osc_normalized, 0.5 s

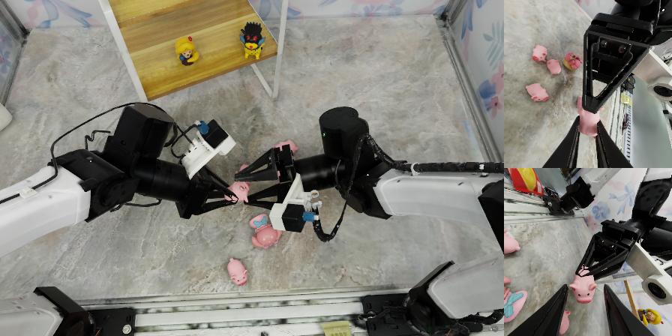R 206 -6 129, -8 97 -23, 48 24 84, 49. L 198 26 123, -2 -82 -57, -81 -32 49, 22. Camera -41 -4 701, 45 -2 -89, -5 -100 0

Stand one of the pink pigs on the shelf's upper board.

[-0.016, 0.013, -0.016, -0.013, 0.010, 0.015, 0.17, 0.000, 0.000, 0.000, 0.000, 0.000, 0.000, 0.59]
